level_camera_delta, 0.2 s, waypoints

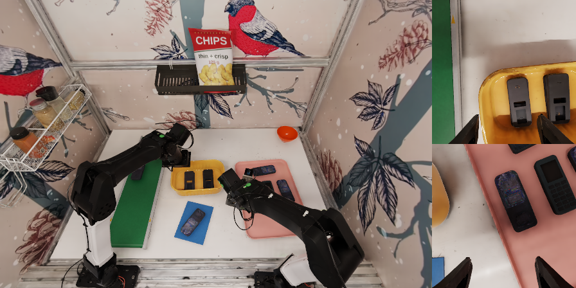R 100 755 391, 13 89 44, 96 0 -29, 66. L -167 718 548, 3 93 37, 100 -3 -1, 61. Camera 847, -1 74 68, 100 1 0

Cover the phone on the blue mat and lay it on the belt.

R554506527503475501499 L569504487495502504501
